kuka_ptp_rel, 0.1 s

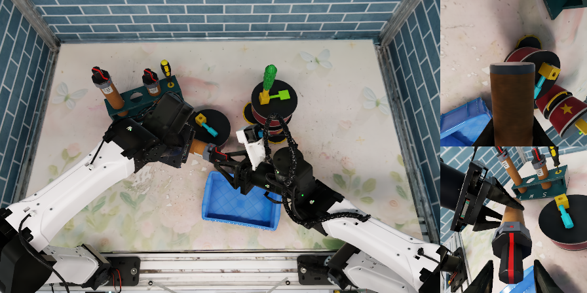R joints 41 70 30 20 -19 25, 244 -16 168, 44 83 -33, 66 -55 -51, 43. L joints -37 90 72 -46 -1 -106, 300 77 143, 35 -25 -90, 85 -32 42, 37. Camera 10 -12 845, 37 1 -93, 0 -100 -1

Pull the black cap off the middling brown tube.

R: PTP_REL {A1 0.16, A2 -0.06, A3 0.03, A4 -0.16, A5 0.47, A6 0.06}
R: GRIP(35.5)
L: GRIP(26.5)
